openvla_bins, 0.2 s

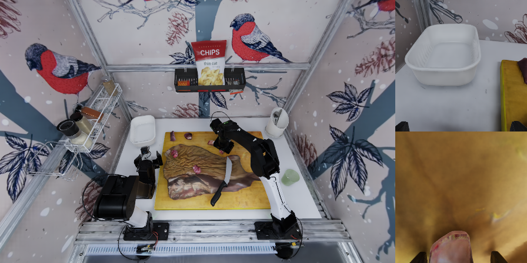R 160 114 992, 12 53 84, 82 42 -38, 53. L -274 131 901, -25 -56 79, 97 -18 18, 85. Camera 876, -1 -65 -76

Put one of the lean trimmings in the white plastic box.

129 128 126 127 129 128 160 129 131 129 123 130 127 255
